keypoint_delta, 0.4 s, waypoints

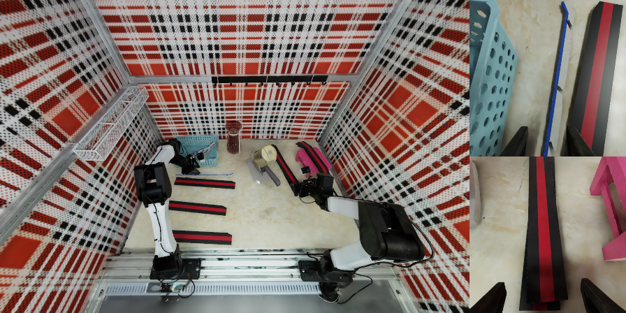R 349 753 425, -20 66 73, 96 0 27, 76. L -219 741 513, 57 82 11, 17 2 -99, 38. Camera 798, 0 77 64, 100 0 0

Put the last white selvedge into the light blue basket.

R500500500504500501495500499 L508513501492500471507504481
